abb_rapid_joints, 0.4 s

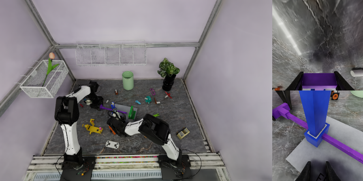R joints 63 120 63 13 33 29, 303 90 25, 77 28 -57, 34 -94 -1, 29. L joints -6 123 95 -63 10 -80, 397 234 33, -6 -19 -98, 97 -26 -1, 50. Camera -117 -55 878, 63 -1 -77, -2 -100 0
T_ROB_R: MoveAbsJ [63.3,119.8,62.9,12.9,33.5,28.8], vmax, fine, tool0;
T_ROB_R: g_MoveTo 28.6;
T_ROB_L: MoveAbsJ [-6.2,123.1,94.6,-63.3,10.2,-80.4], vmax, fine, tool0;
T_ROB_L: g_MoveTo 49.8;

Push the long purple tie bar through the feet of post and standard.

T_ROB_R: MoveAbsJ [63.2,120.4,62.3,11.5,33.1,29.1], vmax, fine, tool0;
T_ROB_R: g_MoveTo 27.5;
T_ROB_L: MoveAbsJ [-7.1,122.8,94.3,-62.6,9.7,-81.9], vmax, fine, tool0;
T_ROB_L: g_MoveTo 46.0;
